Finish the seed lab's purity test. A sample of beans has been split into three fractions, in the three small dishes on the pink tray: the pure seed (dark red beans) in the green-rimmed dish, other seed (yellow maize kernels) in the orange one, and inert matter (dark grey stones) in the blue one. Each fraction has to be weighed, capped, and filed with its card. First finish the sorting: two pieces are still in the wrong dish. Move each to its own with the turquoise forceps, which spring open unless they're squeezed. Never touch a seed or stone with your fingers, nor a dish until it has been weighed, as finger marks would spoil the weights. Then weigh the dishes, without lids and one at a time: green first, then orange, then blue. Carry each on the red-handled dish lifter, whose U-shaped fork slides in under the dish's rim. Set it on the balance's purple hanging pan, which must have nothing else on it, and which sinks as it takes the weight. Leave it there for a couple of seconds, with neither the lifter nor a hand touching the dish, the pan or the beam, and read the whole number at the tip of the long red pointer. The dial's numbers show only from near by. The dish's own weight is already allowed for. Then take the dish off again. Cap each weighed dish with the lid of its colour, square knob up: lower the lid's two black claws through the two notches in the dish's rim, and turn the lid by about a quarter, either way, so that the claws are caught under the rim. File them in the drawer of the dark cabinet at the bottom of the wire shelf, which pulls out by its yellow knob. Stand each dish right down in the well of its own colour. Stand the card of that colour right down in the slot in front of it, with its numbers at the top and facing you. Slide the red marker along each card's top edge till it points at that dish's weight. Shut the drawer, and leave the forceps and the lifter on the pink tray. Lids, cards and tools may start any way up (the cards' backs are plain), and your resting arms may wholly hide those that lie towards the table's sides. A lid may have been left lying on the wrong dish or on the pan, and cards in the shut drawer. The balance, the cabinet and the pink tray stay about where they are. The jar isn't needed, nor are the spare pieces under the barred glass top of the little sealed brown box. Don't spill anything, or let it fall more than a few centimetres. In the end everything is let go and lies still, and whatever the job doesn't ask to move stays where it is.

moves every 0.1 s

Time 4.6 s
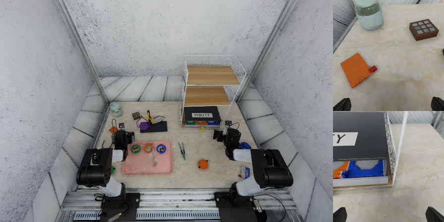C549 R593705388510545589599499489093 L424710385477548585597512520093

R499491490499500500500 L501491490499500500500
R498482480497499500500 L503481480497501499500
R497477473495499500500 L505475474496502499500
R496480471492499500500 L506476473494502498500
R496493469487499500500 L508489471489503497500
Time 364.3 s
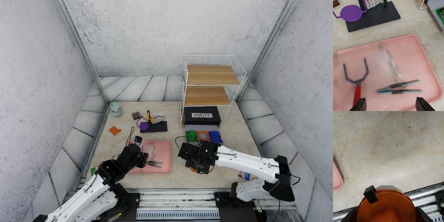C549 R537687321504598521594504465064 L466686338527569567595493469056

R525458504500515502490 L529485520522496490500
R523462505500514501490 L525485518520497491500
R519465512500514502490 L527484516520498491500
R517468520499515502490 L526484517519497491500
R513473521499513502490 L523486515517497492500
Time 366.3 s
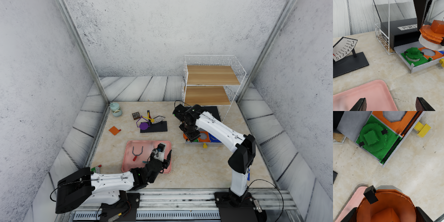C549 R531682363508598518554511416064 L498689345541524588590501457056

R489514512502504503490 L518487506511500493500
R493506506501503502490 L520485507512500493500
R496500504501502502490 L526487508513500493500
R497499502 L528485508513500492500
R498499502 L522479508511500491500
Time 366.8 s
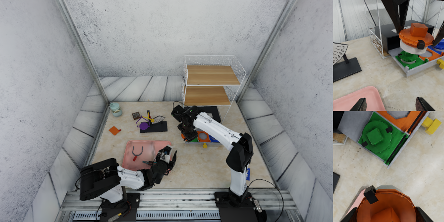C549 R529685365507598519551512415064 L506693347543517589589506455056

R498499502 L520472510511499489500
R498499501 L518472511510499489500
R498499501 L517480512508499492500
R498498501 L514484511507499494500
R499498501 L512484510506500494500
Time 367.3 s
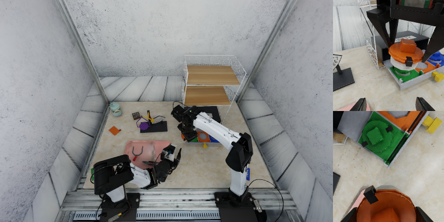C549 R529685365507598519551513415064 L512689349544508589589504455056

R499498501 L512486509505500495500
L511487509505500495500
L511489509505500496500
L510490508504500496500
L507490507504500496500
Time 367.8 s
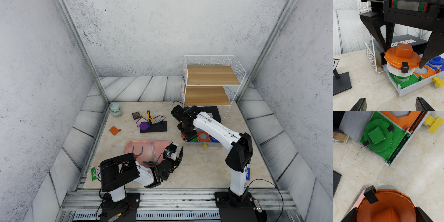C549 R528685366507598519551513415064 L515689351544505590590504456056

L506489505503501496500
L505490505503501497500
L505491504503501497500
L505491504503501497500
L505491504503500497500
